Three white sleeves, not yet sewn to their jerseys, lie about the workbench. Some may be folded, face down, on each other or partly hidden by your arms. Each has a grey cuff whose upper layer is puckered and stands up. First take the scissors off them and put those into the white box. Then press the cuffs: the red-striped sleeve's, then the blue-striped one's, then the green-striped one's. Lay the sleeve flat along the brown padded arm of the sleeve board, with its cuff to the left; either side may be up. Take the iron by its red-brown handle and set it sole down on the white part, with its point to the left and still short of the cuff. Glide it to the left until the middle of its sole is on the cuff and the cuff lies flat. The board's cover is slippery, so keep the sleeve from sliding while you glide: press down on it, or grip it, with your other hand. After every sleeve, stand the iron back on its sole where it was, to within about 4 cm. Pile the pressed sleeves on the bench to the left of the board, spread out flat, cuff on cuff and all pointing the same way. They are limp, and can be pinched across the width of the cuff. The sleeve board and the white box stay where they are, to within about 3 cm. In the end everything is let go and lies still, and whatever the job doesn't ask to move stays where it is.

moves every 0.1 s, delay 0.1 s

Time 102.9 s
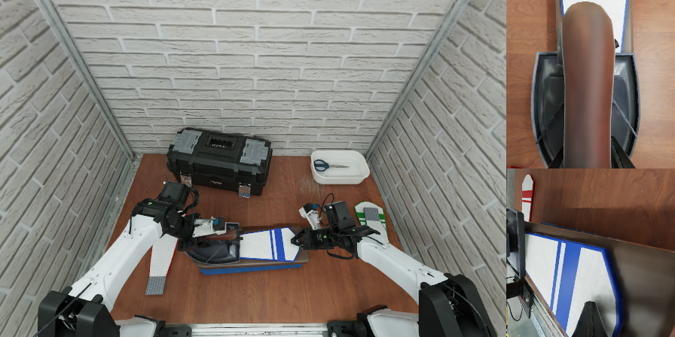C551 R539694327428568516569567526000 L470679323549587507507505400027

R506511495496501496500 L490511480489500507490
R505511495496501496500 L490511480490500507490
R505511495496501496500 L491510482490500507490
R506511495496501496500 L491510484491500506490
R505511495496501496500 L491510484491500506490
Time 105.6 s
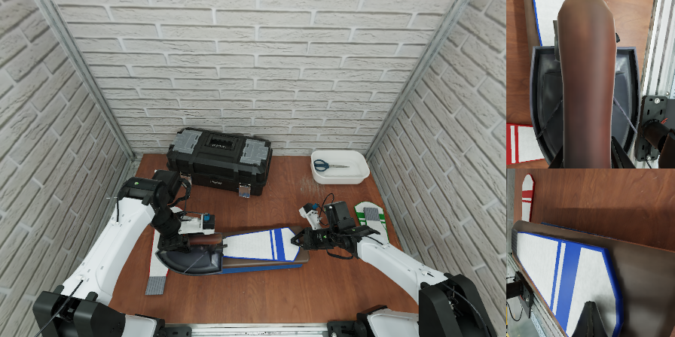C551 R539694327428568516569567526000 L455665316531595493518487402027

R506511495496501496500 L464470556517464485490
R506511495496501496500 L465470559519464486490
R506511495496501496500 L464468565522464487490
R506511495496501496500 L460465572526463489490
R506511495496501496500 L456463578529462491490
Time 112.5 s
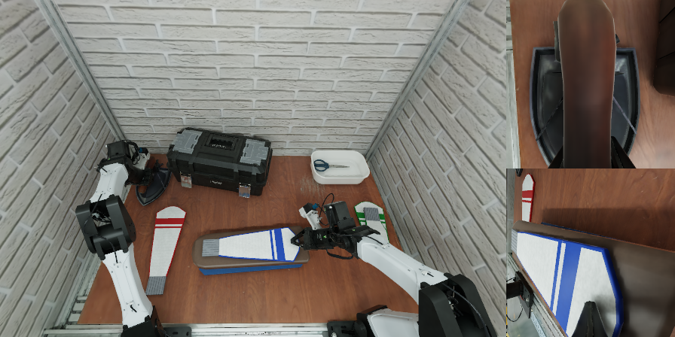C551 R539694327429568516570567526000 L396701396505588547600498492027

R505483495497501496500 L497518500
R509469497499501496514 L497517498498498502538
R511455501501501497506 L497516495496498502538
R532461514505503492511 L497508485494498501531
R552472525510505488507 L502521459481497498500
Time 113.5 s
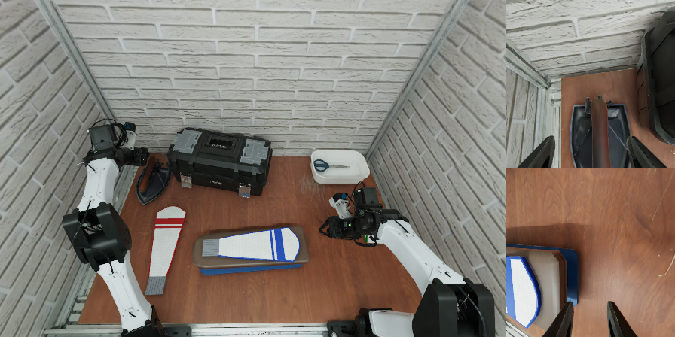C551 R573692337461588527592538510041 L394666403500567575599511490063

R573491545516506479514 L520575399454515496500
R574490548517507478520 L528581392452523497500
R576489551518508478513 L533580391451527498500
R572487551518507480515 L540579392452530499500
R568486550517506482509 L545578392452531500500
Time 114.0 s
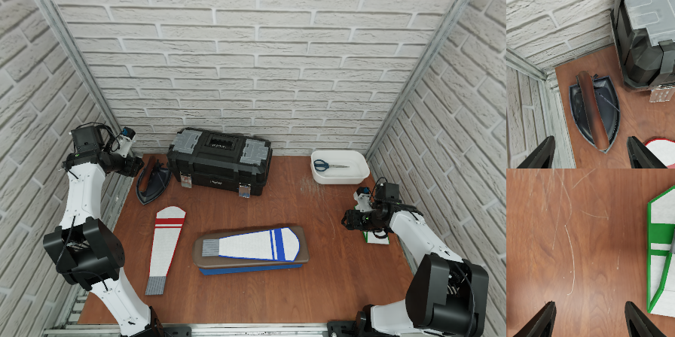C551 R602698348490593536599511500070 L400660384509574567591521464063

R559486547516503487507 L553580393452532500500
R553486544515501491500 L557578396452532501500
R546487540513499494500 L563578398453533502500
R542487537512498496500 L564576398453533503500
R527483531512497498500 L559574395453532505500
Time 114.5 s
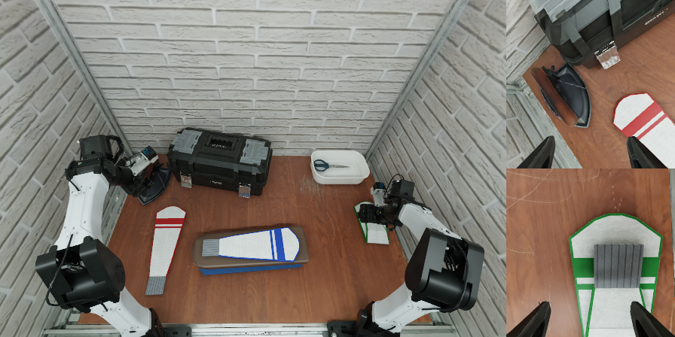C551 R620703357502592539600501494077 L415662369519581555569528434063

R515479525512497499500 L553570395454531508500
R505476521511496500500 L550568393455530510500
R503476520511497500500 L547566393455530512500
R502476520511497501500 L549564391456529514500
R502476520511497501500 L550563391456528517500
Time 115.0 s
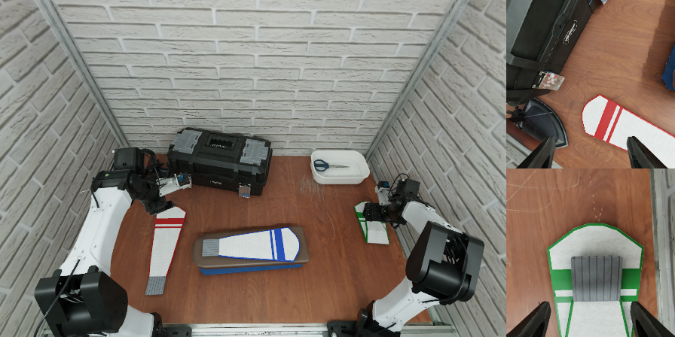C551 R625704359503591540600499495077 L440664353527587542532533411063

R502478518510497501500 L553564397457520516513
R502484512507499500500 L551563404457512517513
R501491505504500500500 L534563417458502517513
R500495501 L518563428460495518507
R500495500 L492561439462491520500
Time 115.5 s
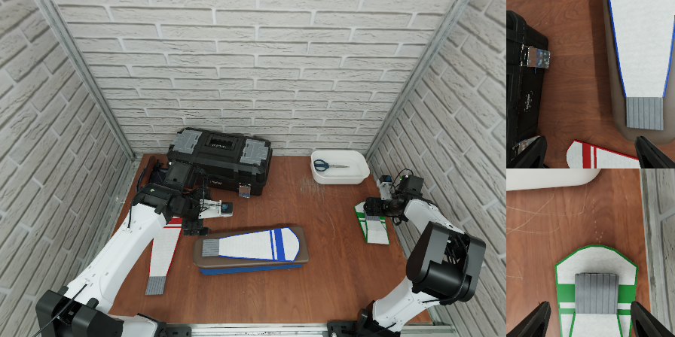C551 R625699364501588548600500497077 L474665336537588529501531405080

R500496499 L475562446464491522500
R500497499 L466562450464492523500
R500498498 L464562450465494523500
R500501498 L465562449465495523500
R500502498 L465562449465495524500
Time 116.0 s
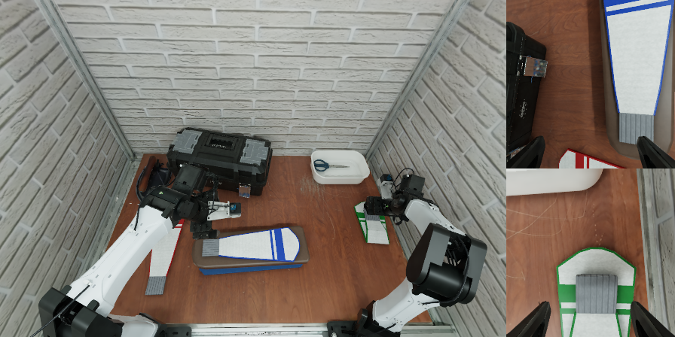C551 R625698365502587549600500497077 L478666335537588528505528404082

R500502498 L466558450466496522500
R500503498 L470546452469498520500
R500503498 L475531455474499516500
R500502498 L480517460479500511500
R500502498 L484510464483500508500
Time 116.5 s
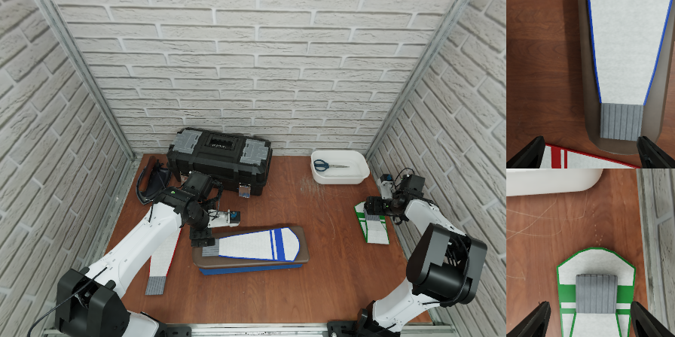C551 R625698365502587549600500497077 L473678331524596515507513401082

R500502498 L486507468485501506500
R500502498 L488505471487501505500
R500502498 L491504476489501504500
R500502498 L492503480491501503500
R500502499 L494502484493501503500
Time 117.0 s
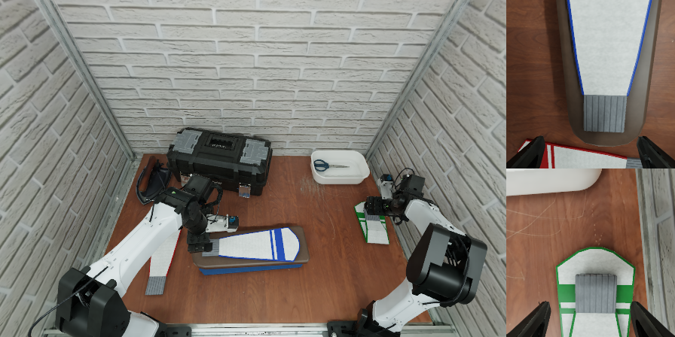C551 R626698364502587549600499497077 L470680325520598506507505400082

L496501488495500502500
L498500493497500501500
L499500497
hold
hold
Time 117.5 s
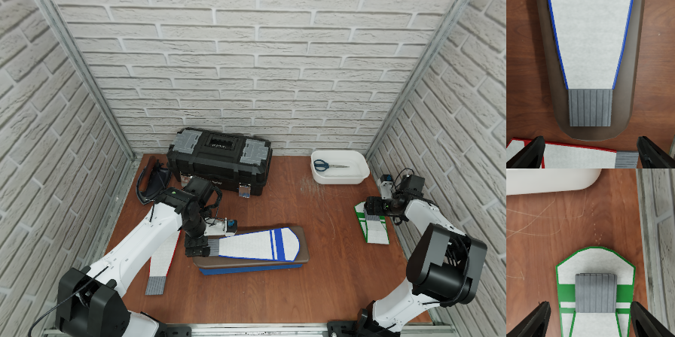C551 R626698364502587549600499497077 L469681322518598501506500400082

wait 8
R502511500 L501510501
R504522500 L500520502
R505532501 L500528502
R506537503 L501528505
R505533505 L502523508503501498500
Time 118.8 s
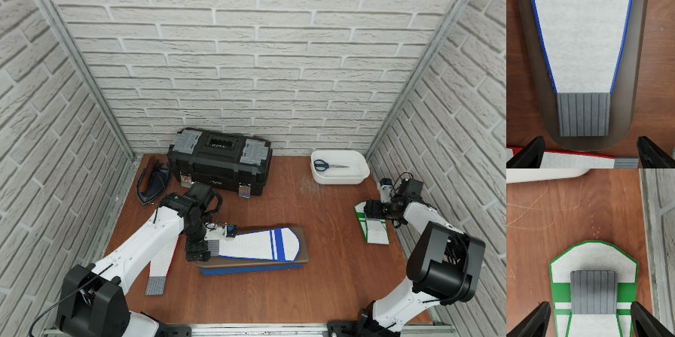C551 R627706362502588547600500495077 L468688320517599499506498400082

R504525507 L503520509503501498500
R503517508503499499500 L503516509
R502513508503499499500 L503514507
R501510507502499499495 L502509505501500499495
R500508505502499500495 L502505504501500499495
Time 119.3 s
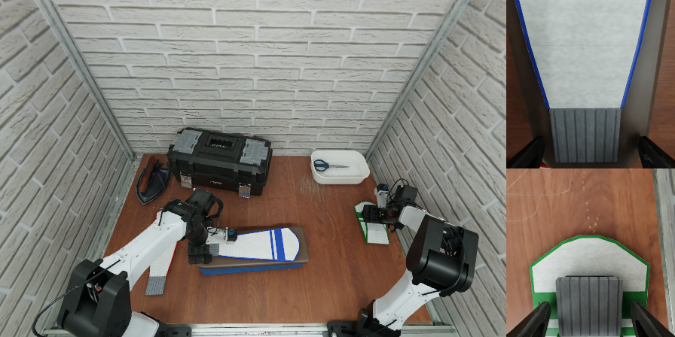C551 R628712363503588548600500495075 L469694321518598501506500400080

R499506504501498500493 L502503504500500499493
R499506503501498500493 L501502503500500499493
R499506502500498500493 L501502502499500500493
R499506502500499500493 L501502501499500500493
R498506502500499500493 L501502501499500500493
